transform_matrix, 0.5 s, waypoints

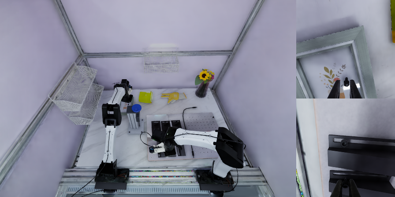R 136 -37 56, 2 -2 -100, 99 16 2, 8. L 557 274 46, 26 -2 -97, -23 -97 -5, 15. Camera -117 64 879, 65 3 -76, 2 -100 -3
right matrix: -0.155 0.988 0.019 0.136 0.988 0.155 -0.020 -0.037 -0.022 0.015 -1.000 0.056; gripper: 0.008
left matrix: 0.938 -0.233 0.256 0.557 -0.237 -0.971 -0.015 0.274 0.252 -0.046 -0.967 0.046; gripper: 0.015

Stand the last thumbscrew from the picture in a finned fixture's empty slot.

right matrix: -0.173 0.985 0.004 0.130 0.984 0.173 -0.045 -0.048 -0.045 -0.004 -0.999 0.056; gripper: 0.000
left matrix: 0.942 -0.228 0.247 0.557 -0.232 -0.973 -0.012 0.275 0.243 -0.046 -0.969 0.044
